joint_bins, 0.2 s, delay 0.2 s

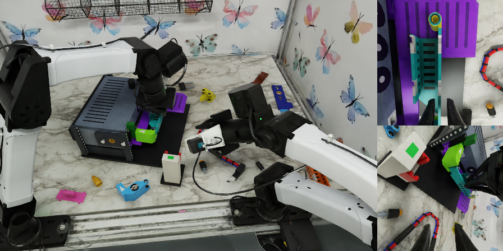R joints 31 30 21 -29 -14 -81, 174 -149 143, 52 61 -59, 63 20 75, 34. L joints -53 118 101 -60 -11 -39, 292 -38 124, 29 -7 -96, -24 -97 0, 17. Camera -307 -70 685, 69 -6 -72, -10 -100 -1

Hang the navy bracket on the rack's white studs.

114 143 150 111 131 141 110 129 128 127 128 128 129 47
